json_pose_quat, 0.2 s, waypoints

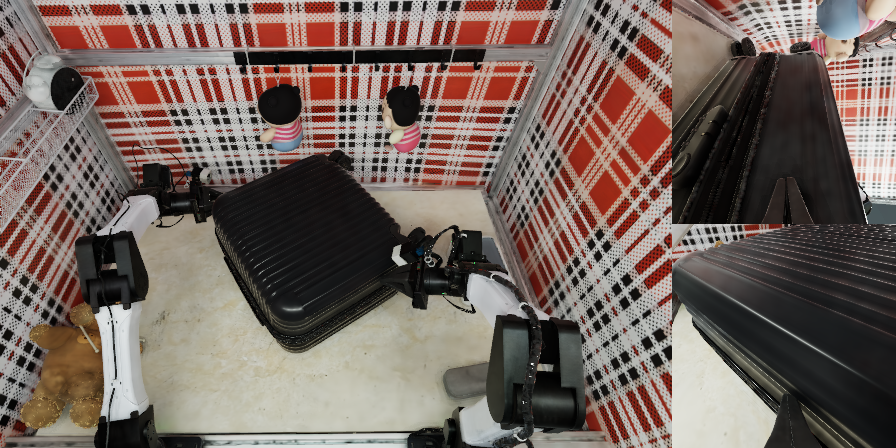R 309 -174 169, 25 90 -35, 96 -27 -1, 0. L 560 213 162, 21 -97 -13, -6 -14 99, 0. Camera -122 -67 885, 64 0 -77, -1 -100 -1
{"right": {"position": [0.309, -0.174, 0.169], "rotation": [0.347, -0.655, -0.496, -0.452], "gripper": 0.000}, "left": {"position": [0.560, 0.213, 0.162], "rotation": [0.653, 0.749, 0.046, 0.102], "gripper": 0.000}}

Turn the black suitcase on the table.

{"right": {"position": [0.335, -0.190, 0.173], "rotation": [0.317, -0.648, -0.508, -0.471]}, "left": {"position": [0.516, 0.184, 0.161], "rotation": [0.669, 0.741, 0.048, 0.036]}}
